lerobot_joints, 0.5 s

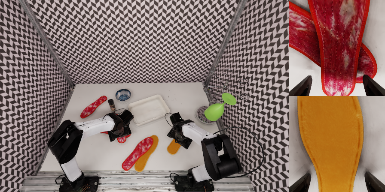R joints 16 84 41 -41 8 55, 232 -262 14, 12 -11 -99, -63 -77 1, 89. L joints -42 103 65 -47 -10 -63, 265 109 29, 16 7 -99, 38 -92 0, 85. Camera -117 -56 896, 63 1 -78, -1 -100 -2
{"right_j1.pos": 16.2, "right_j2.pos": 84.0, "right_j3.pos": 40.9, "right_j4.pos": -41.1, "right_j5.pos": 7.7, "right_j6.pos": 54.9, "right_grip.pos": 95, "left_j1.pos": -41.9, "left_j2.pos": 103.2, "left_j3.pos": 65.0, "left_j4.pos": -47.0, "left_j5.pos": -9.5, "left_j6.pos": -63.5, "left_grip.pos": 91}

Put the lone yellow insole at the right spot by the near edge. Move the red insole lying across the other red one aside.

{"right_j1.pos": 16.8, "right_j2.pos": 84.3, "right_j3.pos": 39.1, "right_j4.pos": -39.1, "right_j5.pos": 8.1, "right_j6.pos": 54.6, "right_grip.pos": 77, "left_j1.pos": -41.9, "left_j2.pos": 103.7, "left_j3.pos": 63.2, "left_j4.pos": -44.4, "left_j5.pos": -9.3, "left_j6.pos": -63.6, "left_grip.pos": 83}
